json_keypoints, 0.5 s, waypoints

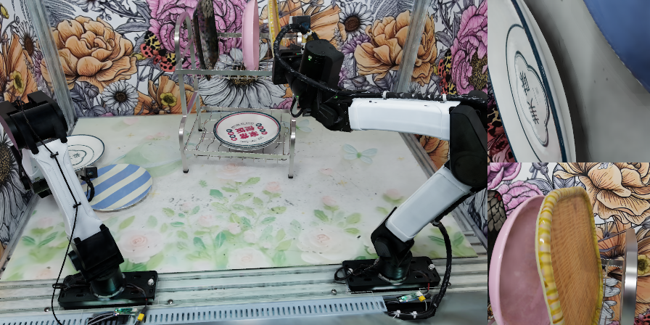R 338 -103 398, 98 14 13, 14 -99 -1, 24. L 404 516 24, 84 6 -54, -54 -1 -84, 33. Camera -556 42 763, 79 -4 -61, -6 -100 -1
{"right": {"points": [220.5, -119.6, 382.4, 335.1, -81.1, 398.5, 341.4, -124.5, 397.8]}, "left": {"points": [303.1, 508.6, 88.5, 389.5, 515.2, 1.4, 418.2, 515.9, 46.2]}}

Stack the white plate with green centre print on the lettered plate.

{"right": {"points": [220.5, -119.7, 382.5, 335.0, -80.9, 398.6, 341.4, -124.7, 397.8]}, "left": {"points": [329.4, 506.8, 83.2, 421.5, 513.9, 5.9, 433.0, 514.7, 22.3]}}
